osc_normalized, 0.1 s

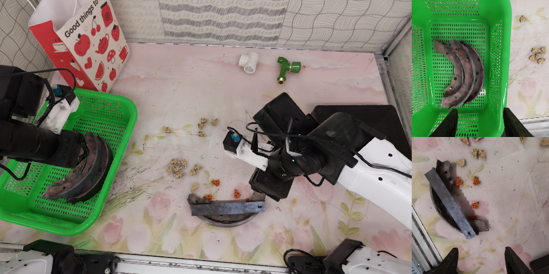R 185 -133 156, 11 24 -96, 89 -45 -1, 53. L 226 269 201, 30 -6 -95, -20 -98 0, 53. Camera -3 -23 711, 45 2 -89, 1 -100 -2

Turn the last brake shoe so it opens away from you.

[0.062, -0.123, 0.046, 0.010, -0.002, -0.183, -0.20, 0.000, 0.000, 0.000, 0.000, 0.000, 0.000, -0.21]
